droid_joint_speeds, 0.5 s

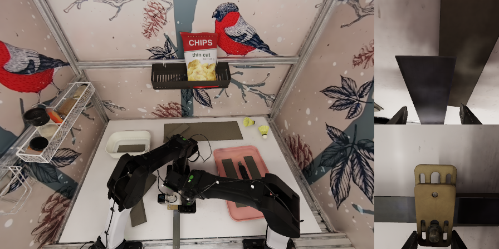R joints 65 105 75 -51 -3 -27, 157 31 59, 1 16 -99, 100 0 1, 33. L joints -41 123 99 -81 6 -41, 252 63 62, -25 10 -96, 1 -99 -10, 53. Camera -62 18 811, 68 -1 -73, -2 -100 -1

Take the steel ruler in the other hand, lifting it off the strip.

[0.00, 0.01, 0.00, 0.00, 0.00, 0.01, 0.79, 0.00, 0.00, 0.00, 0.00, 0.00, 0.00, 0.42]
